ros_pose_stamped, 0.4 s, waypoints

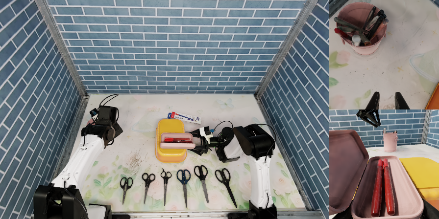R 354 -70 66, 6 100 -2, 100 -6 -2, 74. L 345 307 167, 56 16 -81, 56 -80 22, 19. Camera -118 78 887, 64 -2 -77, -1 -100 2
right_pose: {position: {x: 0.3536, y: -0.0697, z: 0.0662}, orientation: {x: -0.524, y: -0.485, z: -0.504, w: 0.486}}
right_gripper: {position: 0.0735}
left_pose: {position: {x: 0.3453, y: 0.3071, z: 0.1674}, orientation: {x: 0.898, y: 0.317, z: 0.305, w: 0.017}}
left_gripper: {position: 0.0187}

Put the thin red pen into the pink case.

right_pose: {position: {x: 0.3536, y: -0.0697, z: 0.0661}, orientation: {x: -0.524, y: -0.485, z: -0.503, w: 0.486}}
right_gripper: {position: 0.0699}
left_pose: {position: {x: 0.3470, y: 0.3749, z: 0.1872}, orientation: {x: 0.809, y: 0.409, z: 0.419, w: -0.048}}
left_gripper: {position: 0.0171}
